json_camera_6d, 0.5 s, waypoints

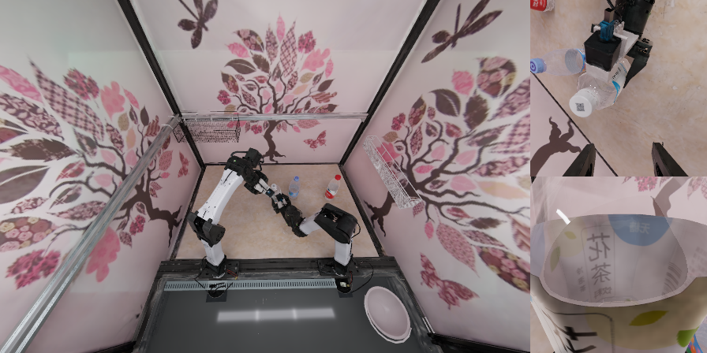R 72 121 899, -39 -65 65, 89 -44 8, 60. L -14 57 750, 40 43 81, -63 77 -9, 46. Camera 894, -1 -64 -77
{"right": {"position": [0.072, 0.121, 0.899], "rotation": [-0.236, -0.614, -0.753, 0.892, -0.445, 0.083], "gripper": 0.060}, "left": {"position": [-0.014, 0.057, 0.750], "rotation": [0.662, 0.474, -0.580, -0.630, 0.771, -0.090], "gripper": 0.046}}

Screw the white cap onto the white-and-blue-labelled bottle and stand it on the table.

{"right": {"position": [0.075, 0.155, 0.927], "rotation": [-0.063, -0.717, -0.694, 0.936, -0.284, 0.209], "gripper": 0.049}, "left": {"position": [-0.019, 0.051, 0.755], "rotation": [0.669, 0.499, -0.550, -0.637, 0.767, -0.079], "gripper": 0.046}}
